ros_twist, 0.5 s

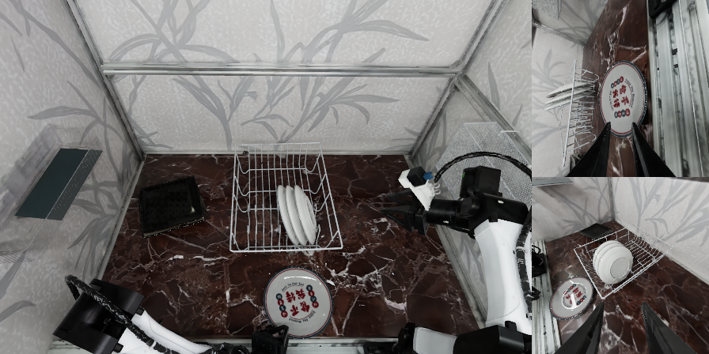R 283 -250 296, 49 72 -49, 82 -57 -1, 47. L 37 13 87, 63 -57 -53, -65 -1 -76, 28. Camera -117 65 882, 64 -1 -77, 0 -100 1

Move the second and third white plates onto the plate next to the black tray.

right_twist: {linear: {x: 0.000, y: 0.000, z: 0.000}, angular: {x: 0.00, y: 0.00, z: 0.00}}
right_gripper: {position: 0.047}
left_twist: {linear: {x: 0.069, y: 0.004, z: 0.062}, angular: {x: -0.45, y: 0.47, z: 0.27}}
left_gripper: {position: 0.028}
